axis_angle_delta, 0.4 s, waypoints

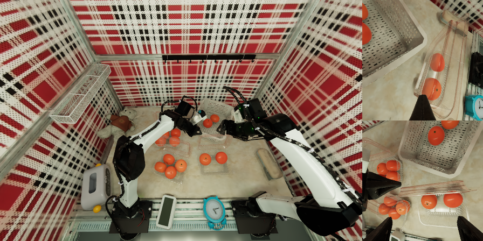R 291 -169 288, 45 28 -85, -9 -93 -35, 85. L 345 -55 198, 0 -73 -68, -85 -35 38, 0. Camera -51 54 796, 64 0 -77, -1 -100 0

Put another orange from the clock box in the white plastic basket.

right position: -5.6 1.9 -5.8; rotation: 0.00 0.02 -1.00 18.3; gripper: 8.6
left position: 0.0 0.0 0.1; rotation: -0.56 -0.83 0.01 0.2
